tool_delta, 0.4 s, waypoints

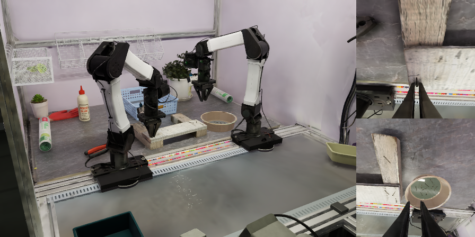R 122 448 1365, 1 100 0, 81 -1 58, 21. L -108 522 1117, 0 100 0, 86 0 52, 10. Camera 587, 0 38 93, 100 0 0

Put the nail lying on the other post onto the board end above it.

R499500500500500500499 L504496487500499501499
